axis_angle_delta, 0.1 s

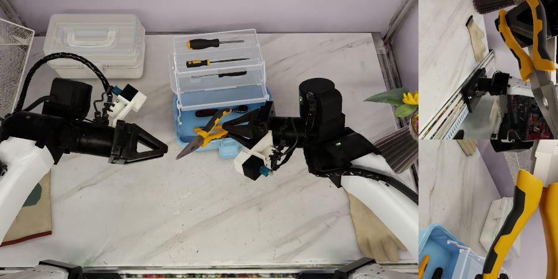R 297 -41 241, 22 92 -33, 40 23 89, 12. L 245 98 253, -4 -94 -35, -19 -33 92, 27. Camera 1 4 855, 41 0 -91, 0 -100 0

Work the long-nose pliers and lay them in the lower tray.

right position: 2.4 -1.5 -1.9; rotation: -0.65 0.76 -0.04 10.5; gripper: 0.0
left position: 1.7 -0.2 -1.6; rotation: 0.55 -0.79 -0.27 16.7; gripper: 2.4
